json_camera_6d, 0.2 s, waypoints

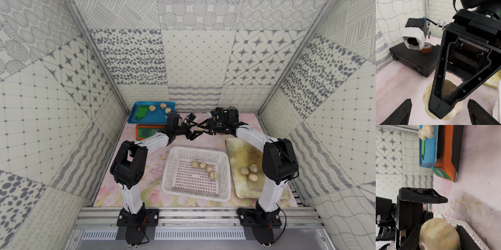R 78 17 783, -92 8 38, 36 53 76, 43. L 64 23 784, 89 -7 45, 37 68 -63, 74. Camera 799, 0 -63 -77
{"right": {"position": [0.078, 0.017, 0.783], "rotation": [0.144, -0.842, 0.520, 0.364, 0.533, 0.763], "gripper": 0.043}, "left": {"position": [0.064, 0.023, 0.784], "rotation": [0.261, -0.725, -0.637, 0.370, 0.685, -0.628], "gripper": 0.074}}

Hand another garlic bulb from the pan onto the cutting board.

{"right": {"position": [0.141, 0.059, 0.754], "rotation": [0.104, -0.842, 0.529, 0.531, 0.497, 0.687], "gripper": 0.038}, "left": {"position": [0.020, 0.012, 0.763], "rotation": [0.295, -0.734, -0.612, 0.394, 0.677, -0.621], "gripper": 0.075}}
